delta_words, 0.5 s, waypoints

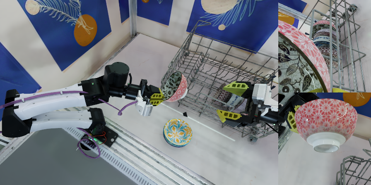R 258 397 249, -87 15 46, 41 -28 87, 75. L 81 469 304, 97 24 -8, -25 85 -46, 4. Camera 707, -1 82 58, 100 1 0

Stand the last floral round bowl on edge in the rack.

R left 56 down 32 away 35 tipaway 0 close 1 L down 2 near 1 cw 1 close 4
